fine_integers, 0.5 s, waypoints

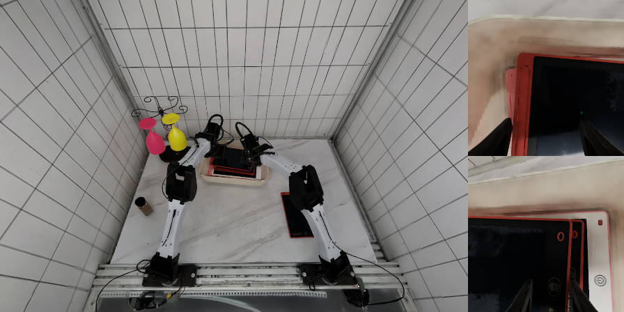R 530 -29 66, 53 7 -84, -13 -98 -17, 37. L 568 143 64, 39 -13 -91, -13 -99 9, 68. Camera -119 51 892, 63 0 -77, -1 -100 -1
53023,-2931,6585,-28881,2623,-8277,3658,56799,14336,6387,29600,-1616,6160,6778

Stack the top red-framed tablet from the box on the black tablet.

50124,-1877,14335,-27089,2048,-8114,3664,53452,9311,13363,28104,-1933,6073,6706
